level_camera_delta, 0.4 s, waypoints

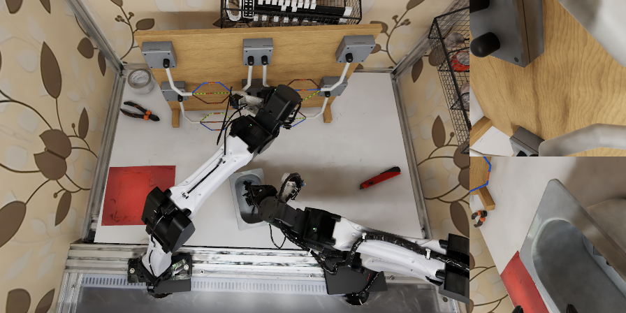R 52 747 139, -48 66 57, 44 75 -50, 27. L 111 628 400, 22 51 83, 0 -86 52, 10. Camera 886, -1 95 32, 100 1 0

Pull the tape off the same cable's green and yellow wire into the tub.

R524478532501506506501 L505501501500502498490
